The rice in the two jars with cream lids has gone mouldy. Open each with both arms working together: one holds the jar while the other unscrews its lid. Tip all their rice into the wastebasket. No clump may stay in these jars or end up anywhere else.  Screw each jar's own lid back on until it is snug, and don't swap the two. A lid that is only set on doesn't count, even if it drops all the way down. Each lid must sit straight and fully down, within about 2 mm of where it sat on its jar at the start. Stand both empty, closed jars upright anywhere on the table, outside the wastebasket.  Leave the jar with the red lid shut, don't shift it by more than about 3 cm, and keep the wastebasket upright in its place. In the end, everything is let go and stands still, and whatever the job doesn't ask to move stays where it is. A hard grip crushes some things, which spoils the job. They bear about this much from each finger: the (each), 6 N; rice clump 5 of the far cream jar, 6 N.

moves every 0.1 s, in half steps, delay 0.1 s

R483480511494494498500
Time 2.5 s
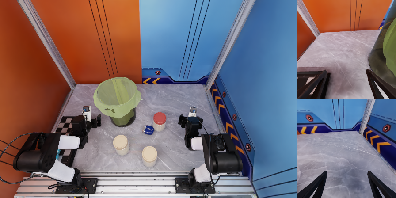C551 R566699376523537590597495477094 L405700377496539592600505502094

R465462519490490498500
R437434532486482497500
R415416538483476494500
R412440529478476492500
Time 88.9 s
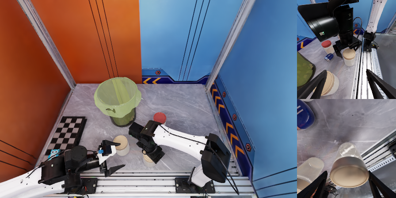C551 R500694312500600498572499430093 L468667303588534534533509406093

R501410498
R511416493
R517448489496498494500
R519474488495498492500
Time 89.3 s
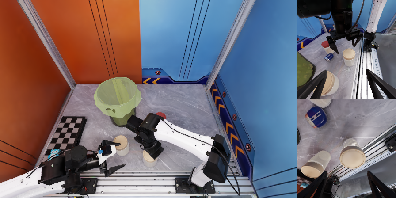C551 R498681314497600500572503430093 L468667303588534534533509406093

R517492489495498492500
R511494493
R505494498
R503494499
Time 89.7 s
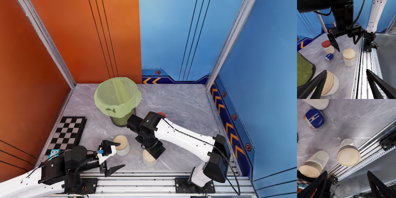C551 R500679312500600499572499430093 L468667303588534534533509406093

R500494500
hold
hold
hold
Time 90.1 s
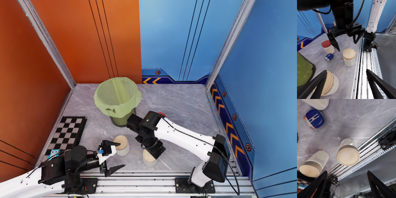C551 R500678312501600498572498430093 L468667303588534534533509406093

hold
hold
hold
hold
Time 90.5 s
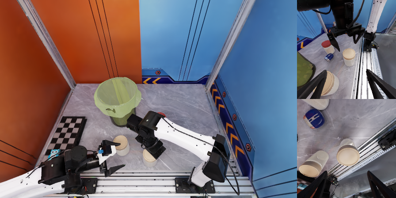C551 R500678312501600498572498431093 L468667303588534534533509406093

hold
hold
hold
hold
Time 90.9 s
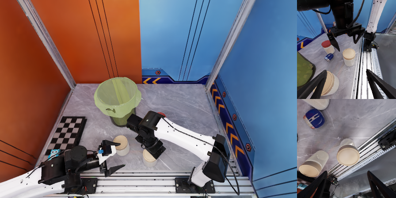C551 R500678312501600498572498431093 L468667303588534534533509406093

hold
hold
hold
hold
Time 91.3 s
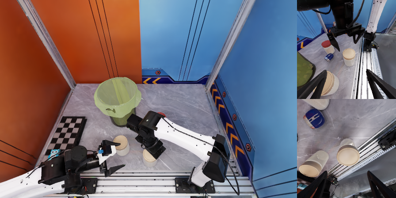C551 R500678312501600498572498431093 L468667303588534534533509406093

done
